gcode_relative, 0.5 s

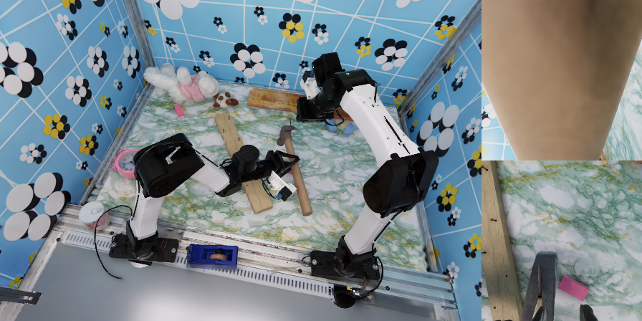R 382 -152 234, 36 23 -90, 25 -96 -14, 25. L 277 -136 139, 39 -91 -13, -3 13 -99, 35. Camera -193 13 851, 54 2 -84, 8 -100 2

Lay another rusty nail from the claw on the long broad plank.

T1 G91 G1 X8.1 Y13.8 Z3.6 A0.0 B1.9 C-0.7 S24.0
T2 G91 G1 X0.0 Y0.0 Z0.0 A0.0 B0.0 C0.0 S12.4
